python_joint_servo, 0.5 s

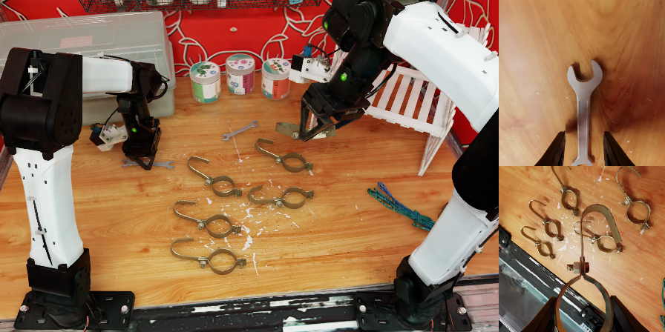R joints 26 91 95 -87 -21 -7, 241 -125 231, -4 38 -93, 55 -76 -34, 50. L joints -11 115 80 -55 -1 -99, 359 234 18, -1 0 -100, 100 -4 -1, 36. Camera -254 -4 708, 65 -1 -76, 0 -100 1
right.servo_j([0.455, 1.591, 1.664, -1.515, -0.361, -0.131])
right.gripper.move(0.050)
left.servo_j([-0.193, 2.016, 1.397, -0.956, -0.013, -1.725])
left.gripper.move(0.036)

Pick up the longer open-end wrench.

right.gripper.move(0.009)
left.servo_j([-0.198, 2.002, 1.448, -1.026, -0.013, -1.437])
left.gripper.move(0.037)
